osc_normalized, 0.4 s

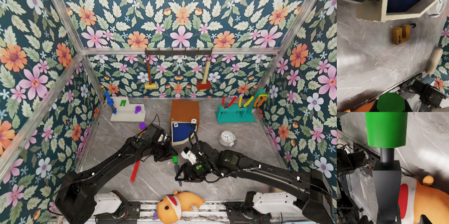R 99 12 165, -14 69 -71, 13 -70 -70, 51. L 212 44 159, 9 -70 -71, 14 -70 70, 22. Camera -119 66 889, 64 1 -77, 0 -100 -1

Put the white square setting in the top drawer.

[0.002, 0.003, 0.001, 0.000, 0.000, 0.000, -0.12, 0.000, 0.000, 0.000, 0.000, 0.000, 0.000, 1.00]
